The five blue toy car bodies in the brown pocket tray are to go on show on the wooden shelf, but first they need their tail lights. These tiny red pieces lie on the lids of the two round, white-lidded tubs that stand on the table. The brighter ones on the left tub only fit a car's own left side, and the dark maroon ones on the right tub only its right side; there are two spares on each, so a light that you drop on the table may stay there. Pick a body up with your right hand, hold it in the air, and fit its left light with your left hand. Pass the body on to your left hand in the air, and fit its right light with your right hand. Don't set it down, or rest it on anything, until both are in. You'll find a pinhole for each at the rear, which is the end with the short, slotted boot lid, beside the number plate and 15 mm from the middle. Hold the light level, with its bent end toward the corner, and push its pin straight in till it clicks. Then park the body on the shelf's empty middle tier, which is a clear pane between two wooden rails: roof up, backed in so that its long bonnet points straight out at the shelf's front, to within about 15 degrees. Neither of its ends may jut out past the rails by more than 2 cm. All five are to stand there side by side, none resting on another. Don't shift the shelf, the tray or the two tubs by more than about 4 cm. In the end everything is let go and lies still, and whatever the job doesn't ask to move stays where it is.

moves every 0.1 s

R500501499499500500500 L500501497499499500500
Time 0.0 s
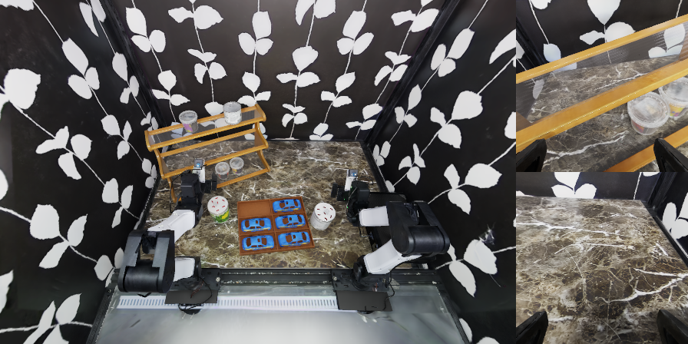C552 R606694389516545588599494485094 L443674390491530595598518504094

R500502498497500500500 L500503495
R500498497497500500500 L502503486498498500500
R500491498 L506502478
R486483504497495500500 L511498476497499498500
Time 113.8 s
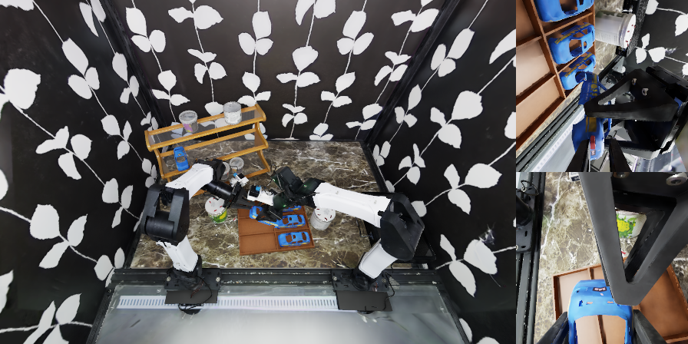C552 R503677344431572495512518598050 L500676350585546474549413506016

R507504500498502497490 L496505501501500503500
R507504500498502497490 L496505502500500503500
R506503501499502498490 L497504502
R500502497 L502494505500498497500
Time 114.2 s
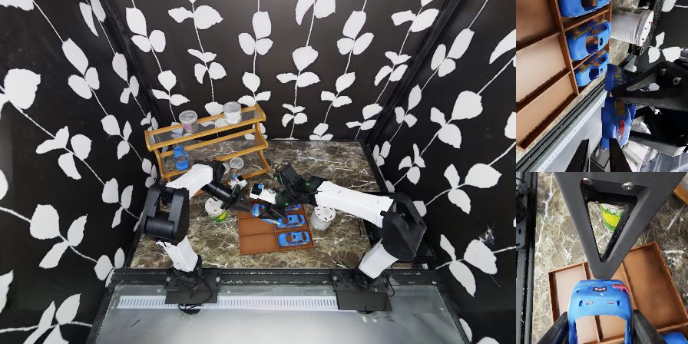C552 R505677346432574498516517597050 L497680348581553473556417505016

R497505493 L505491506500498495500
R498506494 L505491506500498494500
R499506495 L505491506500498494500
R499506495 L505492506500498495500
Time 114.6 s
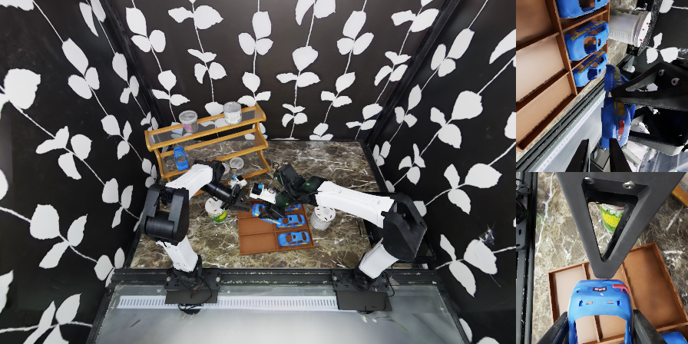C552 R505677346432573498516517597050 L497679349582551473554416506016

R499506496 L504493505501499496500
R499506496 L503495504
R499506496 L502497503
R499506497
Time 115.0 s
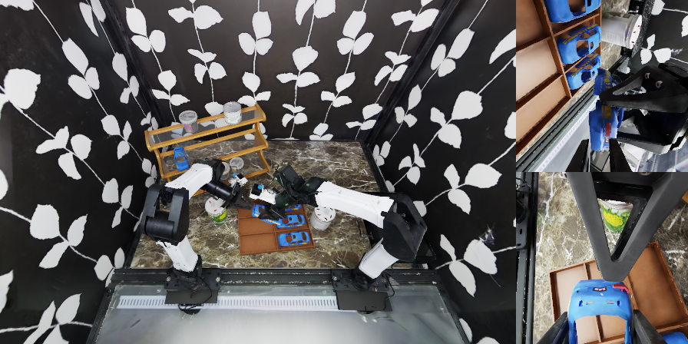C552 R505677345432574497516518597050 L498677350584549475551414506016

R499505498
R499503500
R499502500
R499502500
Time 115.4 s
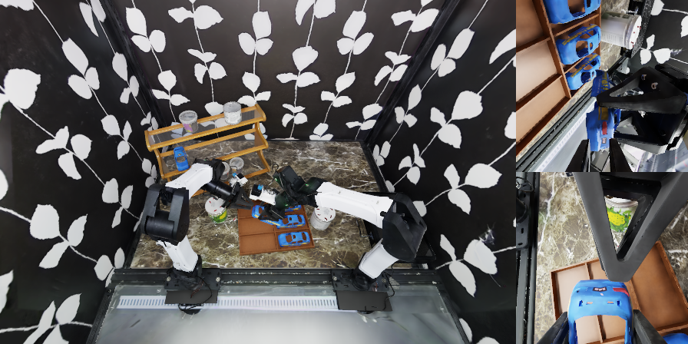C552 R505678345432574497515518597050 L498677350584549475551414506016

R499502500
hold
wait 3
L497500497499501501500
L495499495
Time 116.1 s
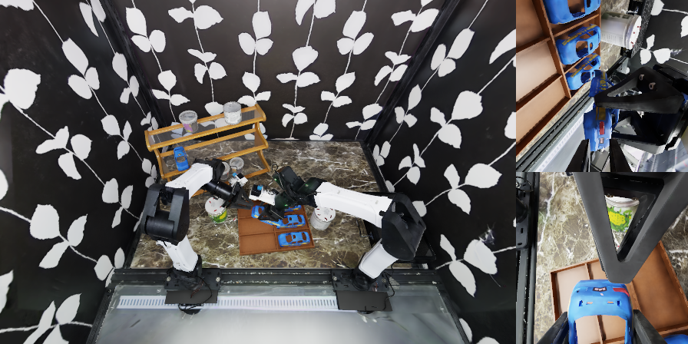C552 R505678345432574496515519597050 L498677350584548474551414506016

R501500500499500499490 L487495495499502501500
R501501500499501499490 L479492497499503501500
R510504501486514495490 L477492504506505506500
R519506503474527491490 L478495506513508510500
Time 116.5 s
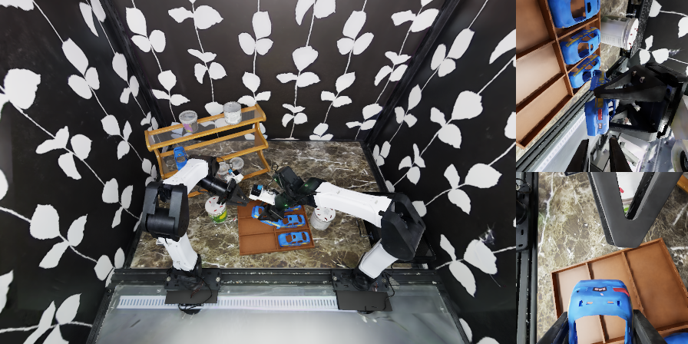C552 R506679345433574495520524595050 L494674353583550476552415502016

R529507507463540487490 L489497502521511515500
R534506512457549484490 L497499499526513517500
R536502516456555483490 L505498496531515518500
R536501515456558482490 L510493498535515518500
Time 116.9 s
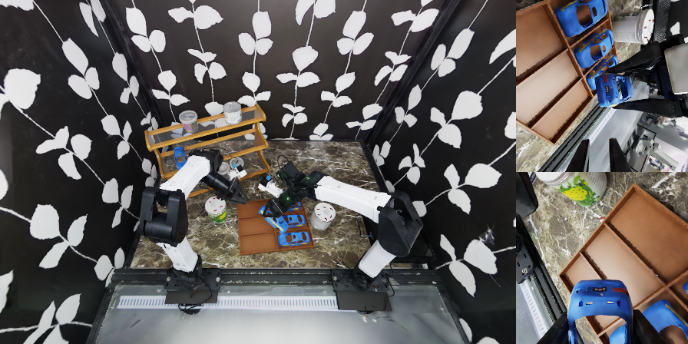C552 R514682349441581492561550561050 L494673353572566479562425476016

R536502513458559481490 L513491503538514517500
R536503512459559480490 L514491507539512516500
R536504512460560479490 L517489508539511515500
R536504511461561478490 L520486509540510514500
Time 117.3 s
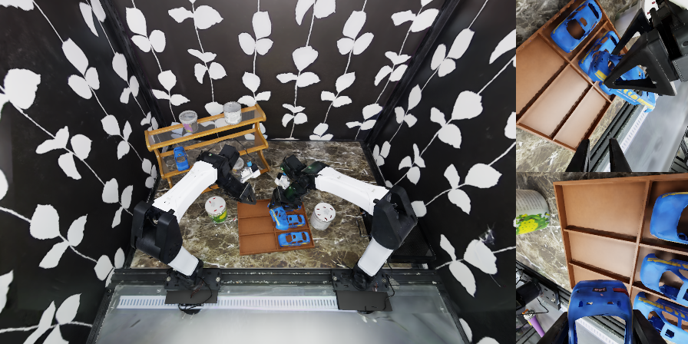C552 R523684354450586489587550496050 L502669351559580492563448442016

R536504509462562476490 L520483510541508512540
R537504507463563474490 L519479512542506510540
R537504507465561474490 L522476513541503505538
R537504507467559474490 L526474513540501502518
